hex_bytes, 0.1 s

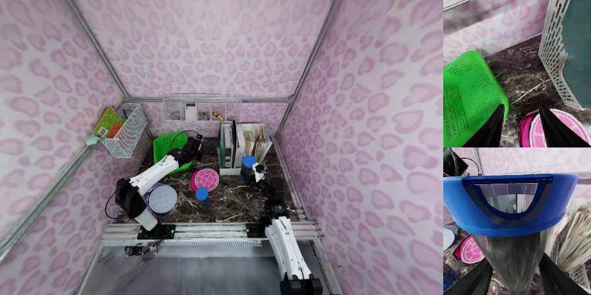R 139 642 367, -54 11 83, 84 1 54, 62. L -156 668 516, 8 70 71, 95 17 -27, 53. Camera 885, -1 77 64, 100 1 0

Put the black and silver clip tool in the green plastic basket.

800800800800800800C658C882483E8498CC7AC6A4
